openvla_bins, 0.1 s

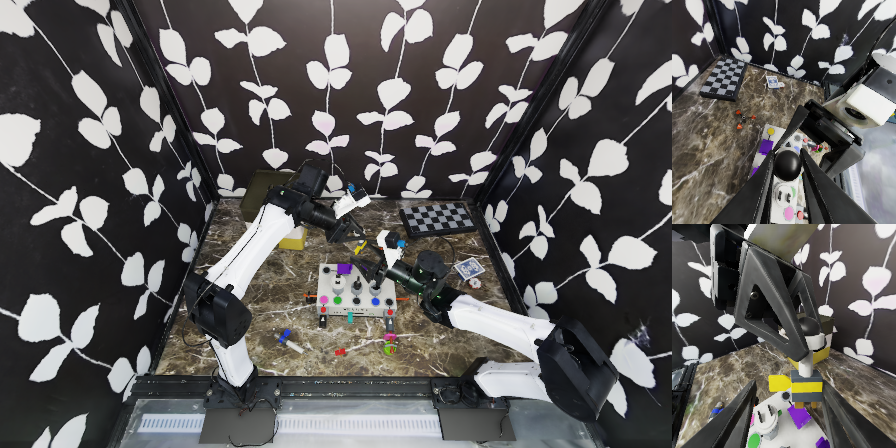R 67 74 739, -83 -42 36, 55 -59 59, 65. L 60 23 721, 83 35 44, 17 59 -79, 27. Camera 886, 1 -63 -77

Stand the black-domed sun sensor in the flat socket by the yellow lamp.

129 129 128 128 128 127 182 128 127 128 128 128 128 47
